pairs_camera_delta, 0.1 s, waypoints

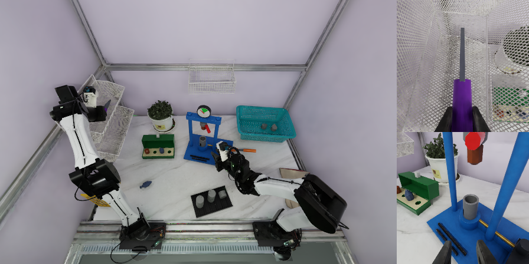R 87 105 832, -53 -46 71, 84 -42 35, 29. L -457 -85 770, -6 -10 99, 100 -7 5, 20. Camera 869, 0 -63 -77

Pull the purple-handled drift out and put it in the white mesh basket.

R: position x=+0 y=+0 z=-1 rotation rx=+0.1 ry=-0.2 rz=-0.1 grip=-1 | L: position x=+0 y=-2 z=-7 rotation rx=+0.4 ry=-0.4 rz=+0.7 grip=-20
